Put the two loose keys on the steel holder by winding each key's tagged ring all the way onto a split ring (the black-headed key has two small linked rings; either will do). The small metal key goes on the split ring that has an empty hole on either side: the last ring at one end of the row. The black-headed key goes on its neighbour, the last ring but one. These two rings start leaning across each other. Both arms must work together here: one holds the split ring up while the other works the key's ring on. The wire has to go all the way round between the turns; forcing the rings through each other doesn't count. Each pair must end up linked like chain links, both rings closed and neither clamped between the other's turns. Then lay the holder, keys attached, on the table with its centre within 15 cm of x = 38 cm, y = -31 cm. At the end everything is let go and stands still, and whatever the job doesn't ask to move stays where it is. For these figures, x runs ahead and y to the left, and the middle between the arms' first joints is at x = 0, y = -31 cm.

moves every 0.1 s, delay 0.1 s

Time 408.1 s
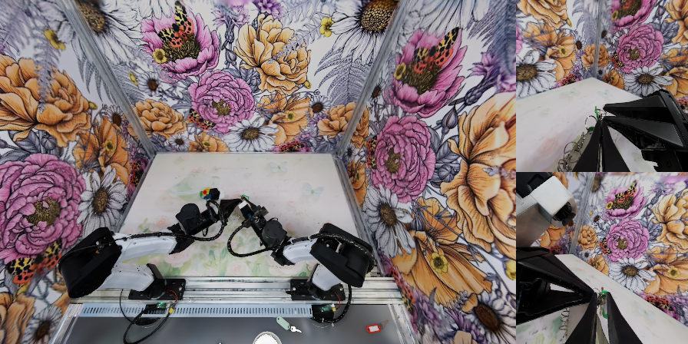C550 R483664355445486582580465548013 L479666354581502558558486419002

R500500499500499500495
R500500499500499500495
R500500499500500500495
R501501500499500500495
R501501500499500500495
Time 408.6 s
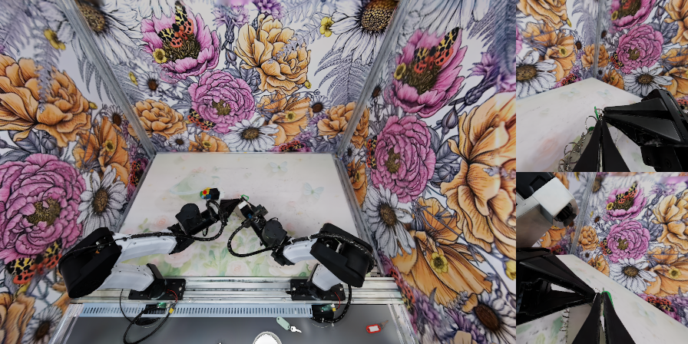C550 R483664355444486582580465548004 L479666354582502558558486419002

hold
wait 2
R501501500499500500507
hold
hold
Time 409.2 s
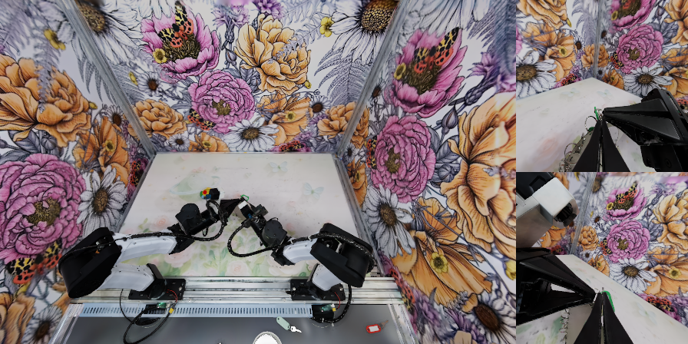C550 R483664355444486582580465548003 L479666354582502558557486419002

hold
hold
hold
R501501499496498502500
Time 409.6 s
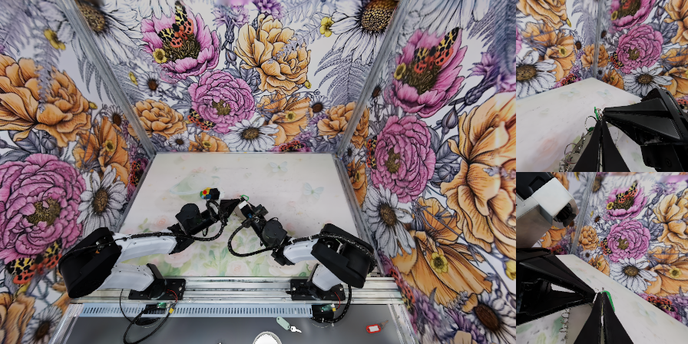C550 R483664355444487582580465549003 L479666353582502558557486419002

R502500498493496505500 L500501500501500502499
R503500497489495507500 L500501500502500502499
R503501496487494509500 L500501500503499503499
R504502496486494509500 L499502501503499503499
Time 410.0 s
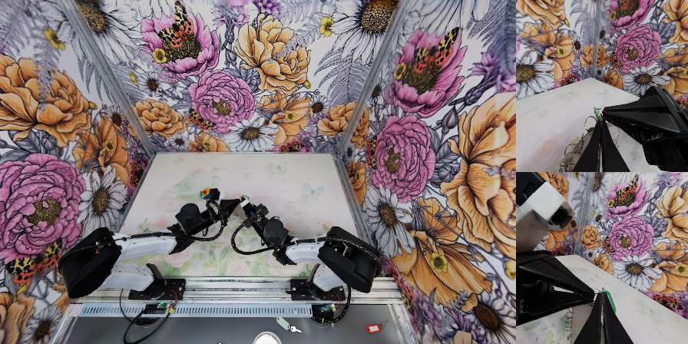C550 R484664354442490581580472554003 L479665353582502557556487418002

R503502497486494509500 L499502502503499504499
R503503497483496506500 L498502502506498505499
R502503497481497503500 L498502503508498507499
R501503498480498500500 L497502504509497508499
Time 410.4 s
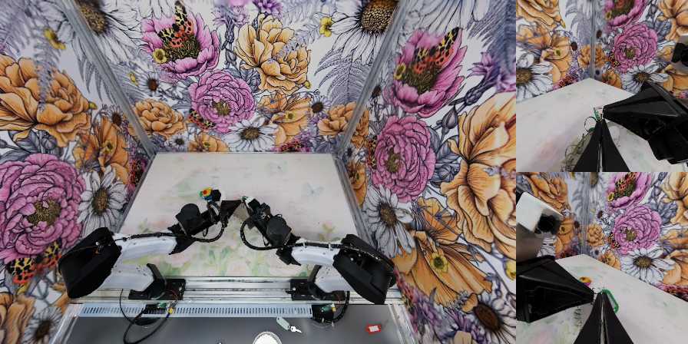C550 R485664353438496579578486561003 L480665352584502555554491417002

R500504499479499499500 L495502506510496508499
R499504500481499496500 L495503506510496508499
R499505500484500494500 L496503505510496508499
R499505500486500492500 L496503505509496508499
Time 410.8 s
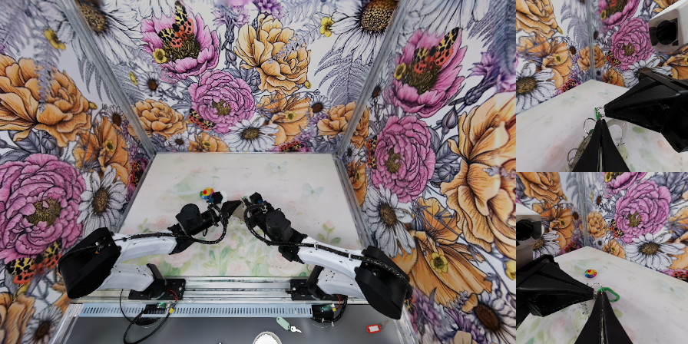C550 R486664352438511577578498563002 L480665352584501555555503416002

R499505499487500491500 L496503505509496508499
R499505499487499490500 L496503505509497508499
R499505499488499490500 L497503504509497508499
R499505498491499493500 L497503504507497506499
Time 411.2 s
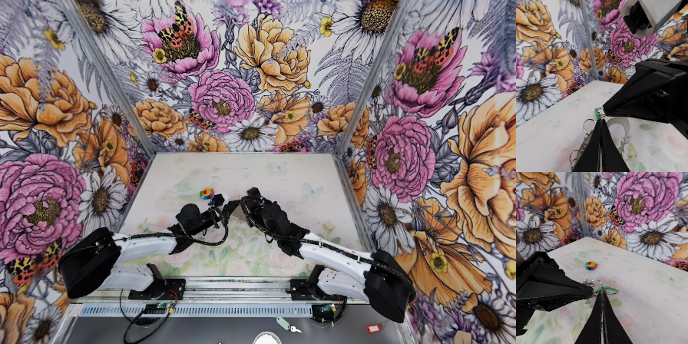C550 R486664353439525575578500563002 L480665352583501555554514417002

R499505498495499495500 L497503504504497504499
R499505498497499497500 L497503504502497503499
R499504499498499497500 L497503504501497502499
R498503499 L496502504500497501499
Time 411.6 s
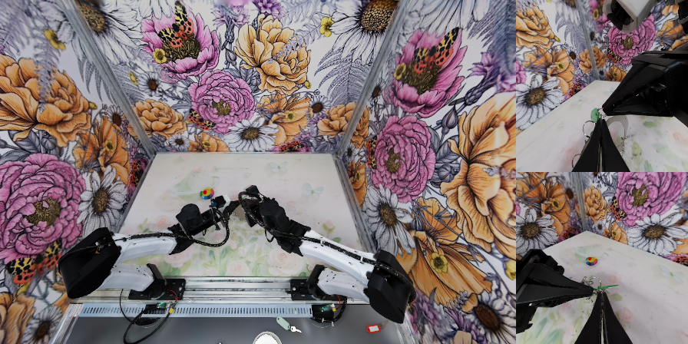C550 R486664352440531574578501563002 L480665352583502555554520418002

R498502499 L496501505500497501499
R498501499 L496501505500497500499
R498501500 L496501505
R498501500 L496501505
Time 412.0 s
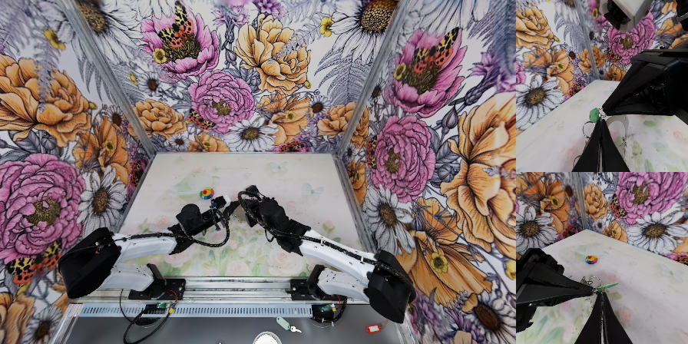C550 R486665352441533573578501563002 L480666352584502555553521418002

R498501500 L496501504
L497501504
L497501504
L497501503
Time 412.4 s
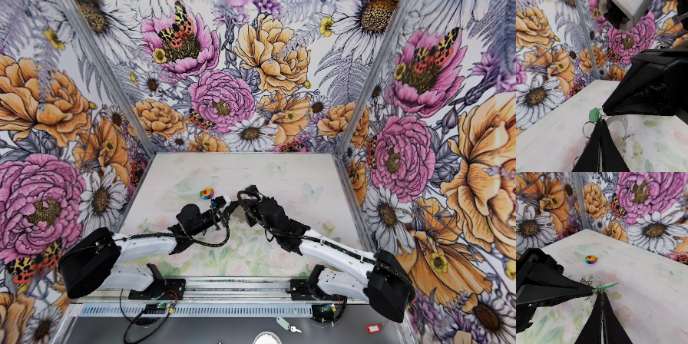C550 R486665352441533573578501563002 L480666352583502555554521418002

L497501503
L497501503
L497501503
L498501503
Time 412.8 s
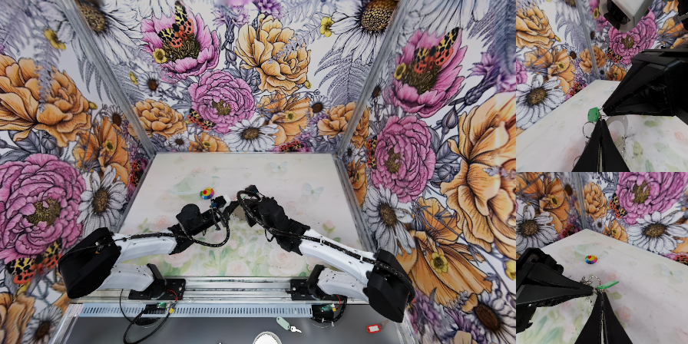C550 R486665353441533574578500563002 L480666352583502556554521418002

L498501502
L498501502
L498501502
L498501502
L498501502
L498501502
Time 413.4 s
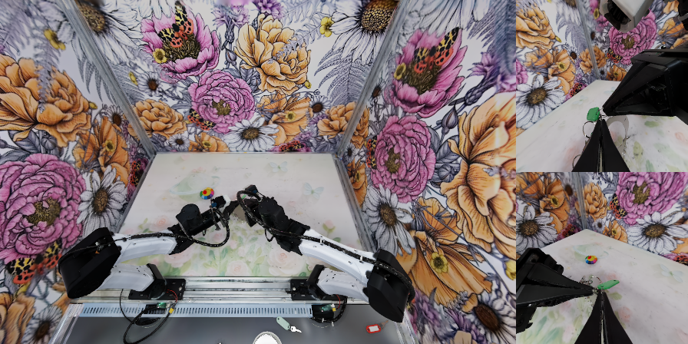C550 R486665353441533574578500563002 L480665352583502556554521419002

L499501502
L499501502
L499501502
L499501502
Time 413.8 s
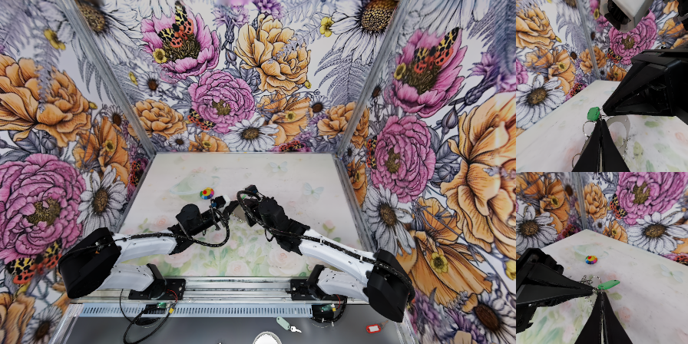C550 R486664353441533574578500563002 L480665352583502556554521419002

L499501502
L499501502
L499501502
L499501502
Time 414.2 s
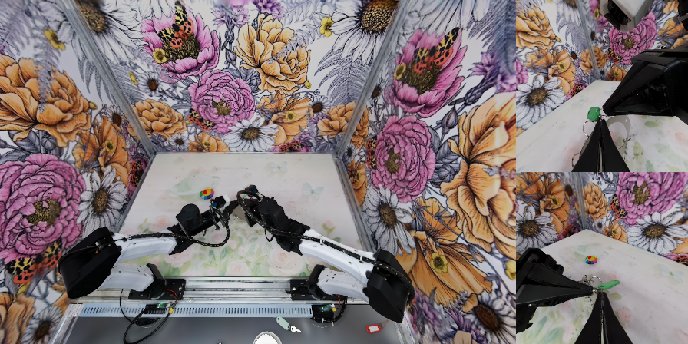C550 R486664353441533574578500563002 L480665352583502556554521419002

L499501502
L499501502
hold
hold
hold
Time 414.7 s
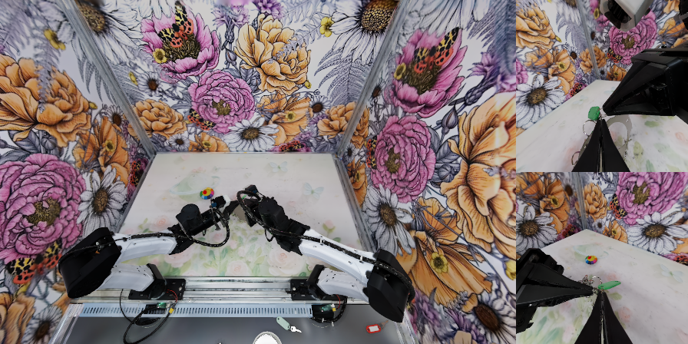C550 R486664353441533574578500563002 L480666352583502556554521419002

hold
R501502499496500497500 L499500501504499504499
R500502499491500494500 L499500501509499507499
R500503500487500491500 L500500501512499510499
R500503499485499489500 L500500500514499511499
R501505498484499490500 L501501499515500512499
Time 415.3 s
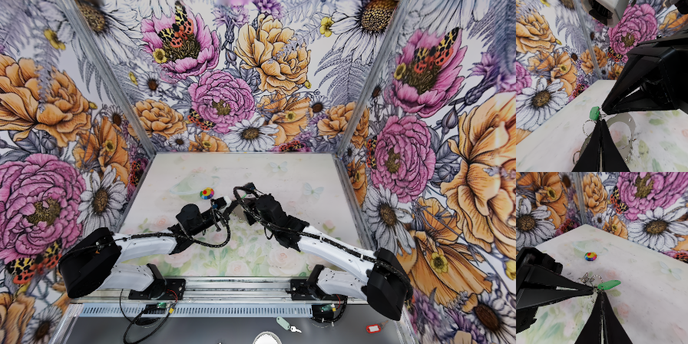C550 R485664353443541571578499563002 L479666353582502557554529421002

R502506497483499490500 L502501498516501512499
R502506496483500490500 L502501497517501513499
R503507496483500490500 L503501496517502514499
R503508495483500490500 L504502495518502515499
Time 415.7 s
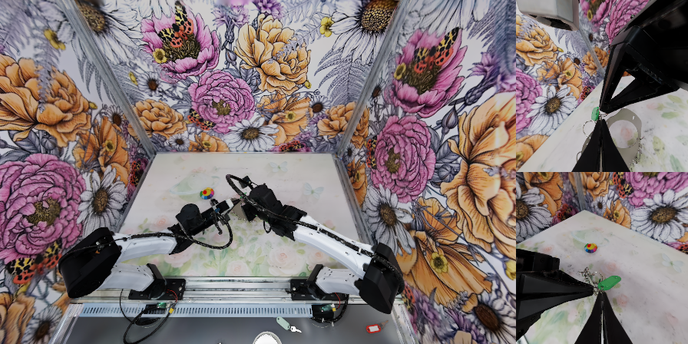C550 R485664354447555565578500563002 L479665353581502558551545427002

R504509494482500490500 L504502494518503515499
R504510494482500489500 L505502494518503515499
R505511493482500489500 L506502493518504515499
R506510493486500492500 L507502491513505511499
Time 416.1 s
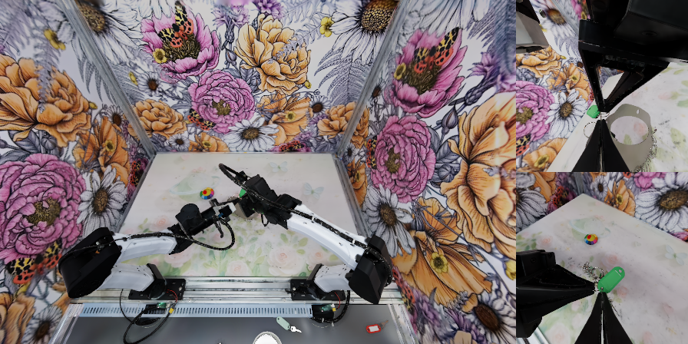C550 R484664355452567557577502564002 L478665354579502561546563438002

R507510492489501494500 L508502490508506508499
R508510492492501496500 L508502489505506504499
R507509492493501496500 L508502489503506503499
R507509493493501497500 L508502489502507502499
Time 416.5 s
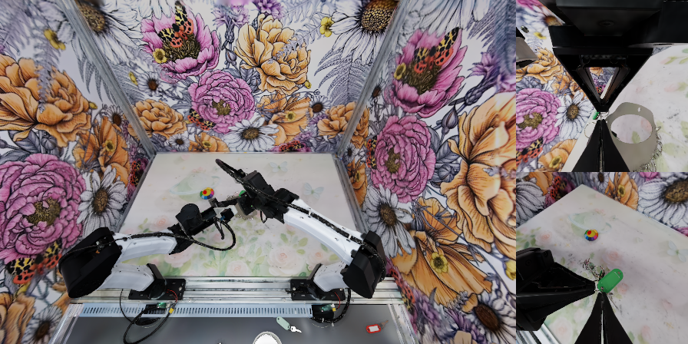C550 R484664355454571553577502564002 L478665355579502561542571443002

R507509493493501497500 L508501489501507502499
R506509493494501497500 L508501490501506501499
R505508494495501497500 L507501491500505501499
R504507496497500497500 L505500493500504500499
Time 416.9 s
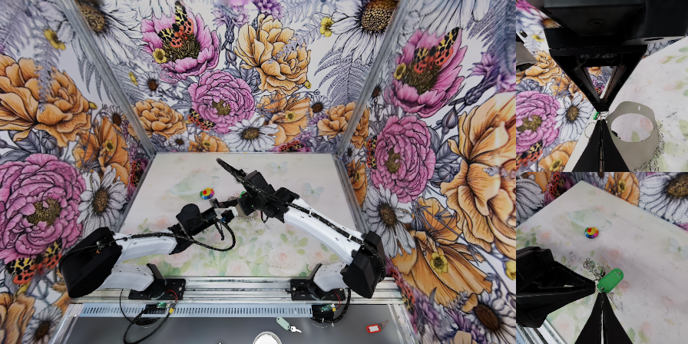C550 R485664354454573551577504563002 L479666354580503559540572443002

R503505498 L504498494500503500499
R501503499 L503496496
L502495497
L501494498
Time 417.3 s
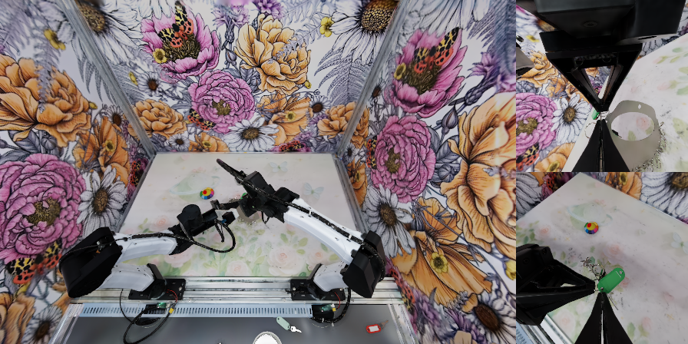C550 R485666352456575549578505563002 L480667353582505558537572441002

R499499502 L500494499
R499499502 L500494499
R499499502 L501494499
R499499502 L501494499
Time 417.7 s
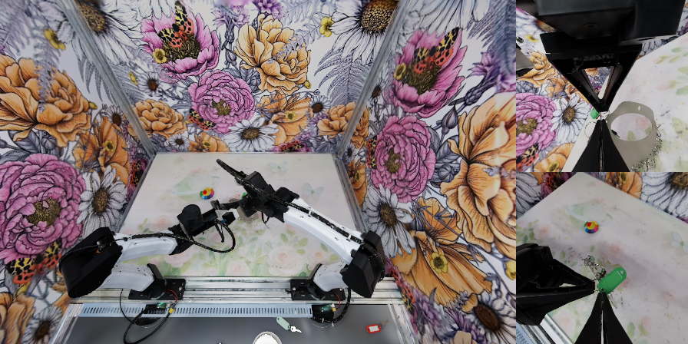C550 R486666352456576549578504563002 L480667352582505557537572441002

R499499501 L500494499
R499499501 L501494499
R499499501 L501495499
L501494499
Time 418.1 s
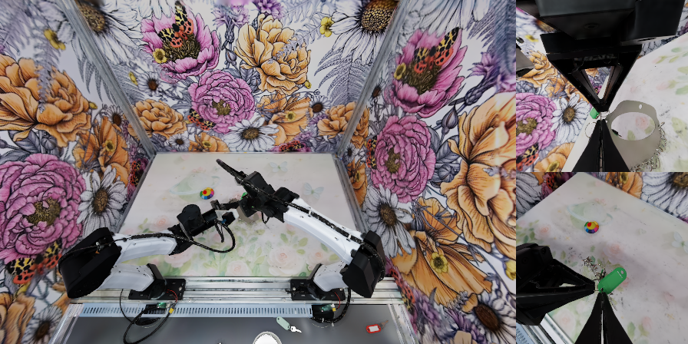C550 R485666352456576548577505563002 L479667352582505557537572441002

L501495500
L501495500
L501495500
L501495500
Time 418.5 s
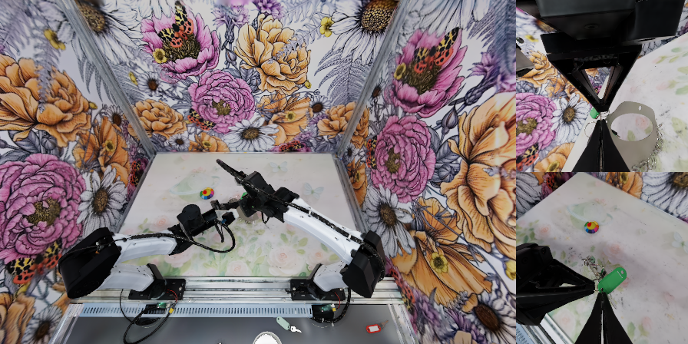C550 R485666352456576548577505563002 L479667352582505557537572441002

L501495500
L501495500
L501495500
L501495500
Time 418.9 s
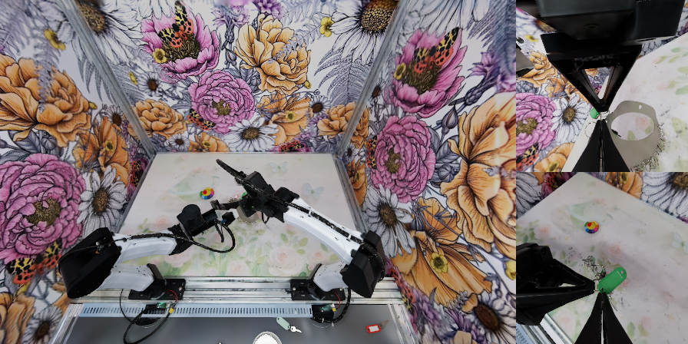C550 R485666352456576548577504563002 L479667352582505557537572441002

L501495500
L501495500
L501495500
L501496500
L501496500
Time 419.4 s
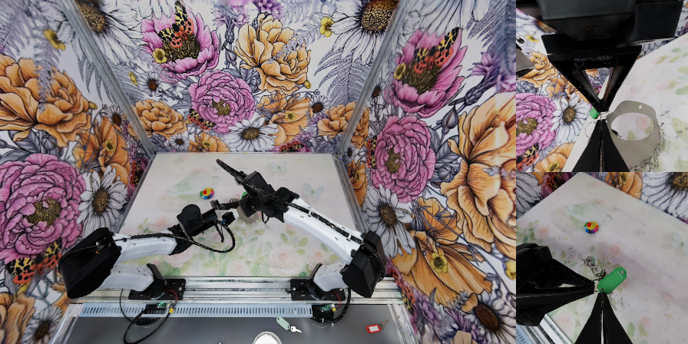C550 R485666352456575549577504563002 L479667352582505557537572441002

L501496500
L501497500
L501497500
L501497500
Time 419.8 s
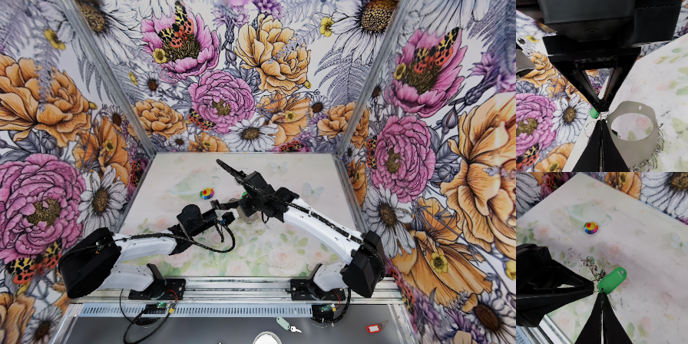C550 R485666353456575549578504563002 L479667352582505557537572441002

L501497500
L501497500
L501497499
L500497499
L501498499
L501498499
L500498499
L500498499
R500502500496500498500 L501498499504501501499
R500503501494500496500 L501498499507501504499
R499502502492501494500 L501498499510501506499
R499504503490501492500 L501499499512501508499
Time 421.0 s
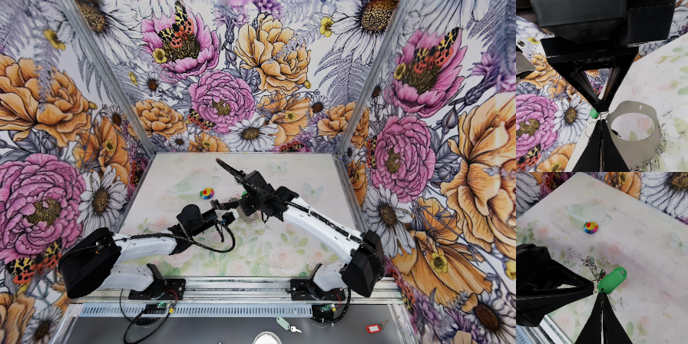C550 R485665353457577548578504563002 L479667352582504558536574443002

R500506502489501491500 L501500499513501508499
R500506501489501491500 L501500499513501509499
R501506500488501492500 L501501499513501509499
R501506500488501492500 L501502498513501510499
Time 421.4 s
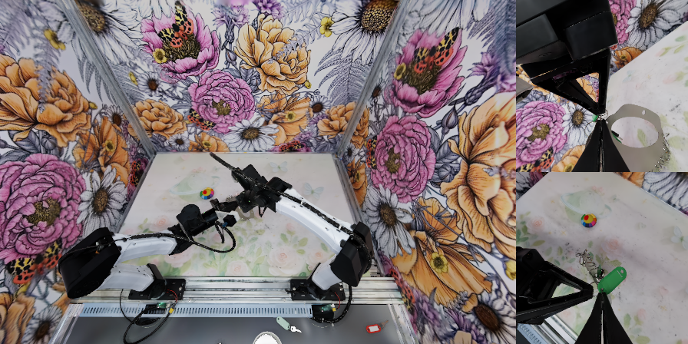C550 R485665354464583542578502562002 L479666353581503558531582452002

R501506500491501494500 L501502498510501507499
R501506499494501496500 L501502498507501505499
R501507499495501498500 L501502498504501503499
R501506499496501498500 L501502498503501502499
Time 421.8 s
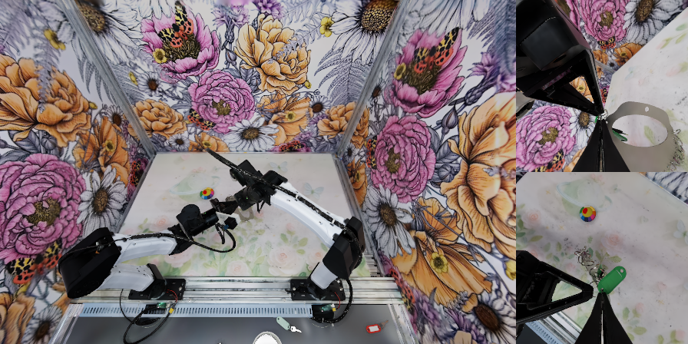C550 R485665354468587537578503562002 L479666353581503558526587458002

R501506499496501498500 L501502498
R501506499496501498500 L501502498
R501506500496501498500 L501502498
R501506499497501499500 L501502498
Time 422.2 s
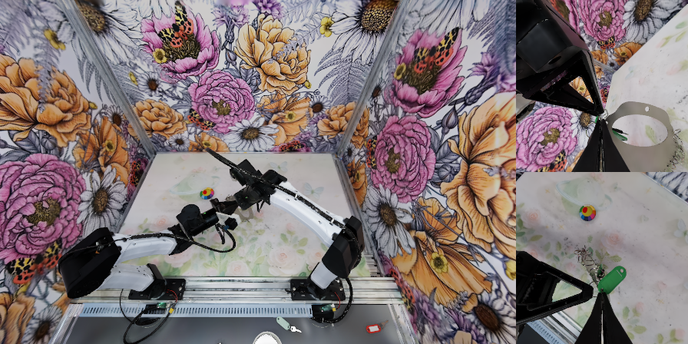C550 R485665354468588536579503562002 L479666353581503558525588460002

R501506499 L501501498
R501504499
R501504499
R501504499
